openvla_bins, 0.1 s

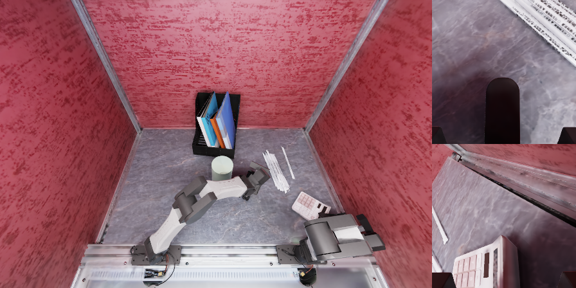R 501 345 822, 18 -33 93, 55 81 18, 27. L 188 231 932, 32 2 95, 86 41 -30, 31. Camera 880, 1 -63 -77

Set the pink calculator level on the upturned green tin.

128 128 128 128 128 128 0 128 128 128 128 128 128 0
